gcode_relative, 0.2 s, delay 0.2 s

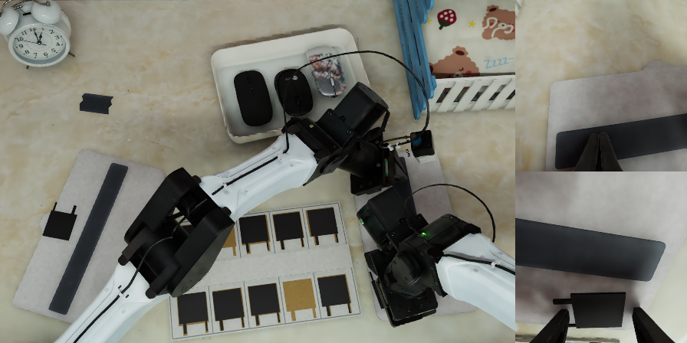R 168 -200 16, -2 -1 -100, -96 -27 2, 57. L 362 -235 17, -5 -77 -63, -100 5 1, 0. Camera 10 13 868, 39 -1 -92, 0 -100 1

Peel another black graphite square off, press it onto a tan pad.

T1 G91 G1 X0.0 Y0.0 Z0.0 A0.0 B0.0 C0.0 S35.9
T2 G91 G1 X0.0 Y0.3 Z-0.6
